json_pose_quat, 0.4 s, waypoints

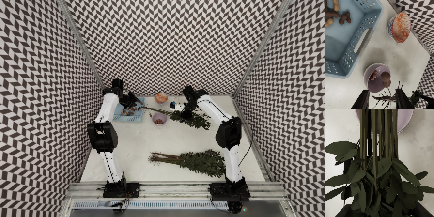R 412 -58 143, 6 35 -94, 98 -20 -2, 72. L 488 247 207, 42 -47 -78, 42 -66 62, 34. Camera -115 55 888, 63 2 -78, 0 -100 -2
{"right": {"position": [0.412, -0.058, 0.143], "rotation": [0.119, -0.764, -0.620, -0.134], "gripper": 0.072}, "left": {"position": [0.488, 0.247, 0.207], "rotation": [0.302, 0.901, 0.278, 0.140], "gripper": 0.034}}

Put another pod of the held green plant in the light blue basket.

{"right": {"rotation": [0.118, -0.765, -0.619, -0.134], "gripper": 0.068}, "left": {"position": [0.505, 0.228, 0.184], "rotation": [0.301, 0.902, 0.276, 0.141]}}
